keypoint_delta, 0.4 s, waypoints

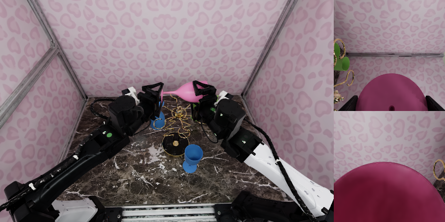R 106 431 441, -38 3 93, 1 100 -2, 93. L -22 424 435, 53 3 85, 2 -100 2, 74. Camera 858, 0 77 64, 100 0 0

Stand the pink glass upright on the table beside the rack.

R500499500501528499497471501 L500500500502514500501490500
